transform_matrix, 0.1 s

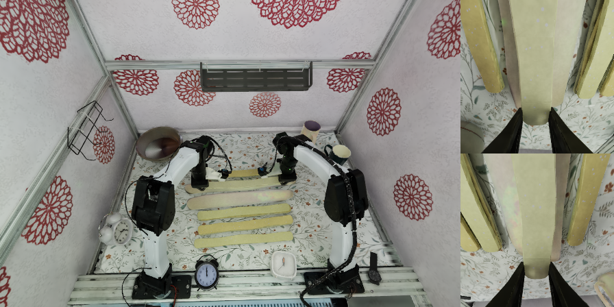R 385 -174 90, 4 -1 -100, 100 2 4, 35. L 365 179 89, 3 -1 -100, -100 -6 -3, 35. Camera -119 70 892, 63 -2 -77, -3 -100 0
right matrix: -0.023 0.999 0.045 0.385 1.000 0.023 -0.012 -0.174 -0.013 0.044 -0.999 0.090; gripper: 0.035
left matrix: 0.057 -0.998 0.030 0.365 -0.998 -0.057 -0.005 0.179 0.007 -0.030 -1.000 0.089; gripper: 0.035

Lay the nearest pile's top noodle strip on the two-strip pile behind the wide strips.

right matrix: -0.050 0.997 0.051 0.452 0.999 0.051 -0.007 -0.176 -0.010 0.050 -0.999 0.081; gripper: 0.025
left matrix: 0.040 -0.998 0.056 0.435 -0.999 -0.039 0.017 0.185 -0.015 -0.057 -0.998 0.080; gripper: 0.024
